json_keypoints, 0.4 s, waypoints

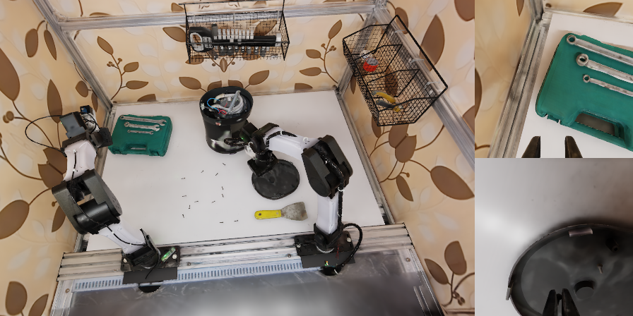R 278 -119 47, -4 -2 -100, 45 -89 0, 4. L 424 474 173, 69 13 -71, 18 -98 -1, 19. Camera -190 -1 956, 52 -2 -86, -8 -100 -2
{"right": {"points": [282.6, -116.3, 167.0, 272.9, -108.0, 47.0, 283.8, -129.5, 47.1]}, "left": {"points": [341.3, 458.2, 259.2, 427.3, 454.9, 173.3, 420.2, 493.5, 173.7]}}

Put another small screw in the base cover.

{"right": {"points": [296.1, -137.1, 170.4, 291.3, -128.1, 50.4, 300.8, -145.7, 50.4]}, "left": {"points": [341.3, 458.2, 259.1, 427.2, 455.1, 173.2, 420.2, 493.3, 173.6]}}
